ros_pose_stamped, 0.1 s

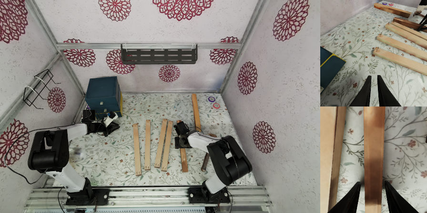R 284 -199 17, 32 0 -95, 2 -100 1, 54. L 377 212 83, 42 -68 -60, -84 -54 1, 12. Camera -111 -55 872, 64 -1 -77, -1 -100 0
right_pose: {position: {x: 0.2839, y: -0.1993, z: 0.0169}, orientation: {x: 0.987, y: 0.009, z: 0.163, w: 0.002}}
right_gripper: {position: 0.0539}
left_pose: {position: {x: 0.3772, y: 0.2123, z: 0.0833}, orientation: {x: 0.785, y: -0.428, z: 0.389, w: 0.221}}
left_gripper: {position: 0.0123}

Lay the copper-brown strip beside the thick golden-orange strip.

right_pose: {position: {x: 0.2838, y: -0.1992, z: 0.0168}, orientation: {x: 0.987, y: 0.009, z: 0.162, w: 0.001}}
right_gripper: {position: 0.0508}
left_pose: {position: {x: 0.3773, y: 0.2123, z: 0.0835}, orientation: {x: 0.785, y: -0.428, z: 0.389, w: 0.221}}
left_gripper: {position: 0.0113}
